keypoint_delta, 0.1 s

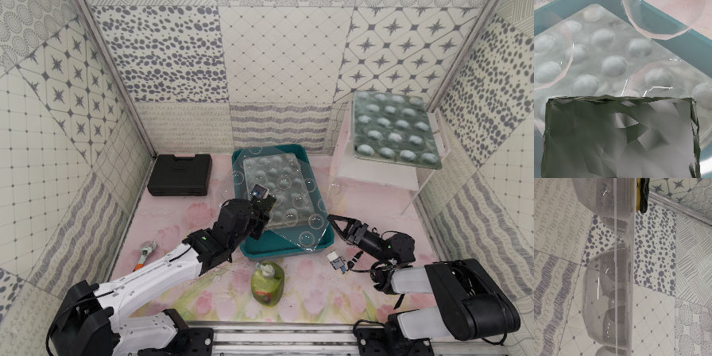R 193 671 399, -82 -14 55, -12 -90 -41, 4. L -21 664 428, 39 46 79, 86 13 -50, 51. Camera 884, 0 77 64, 100 0 0

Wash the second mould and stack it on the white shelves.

R499498499500494498501502501 L502483467487507504493507496
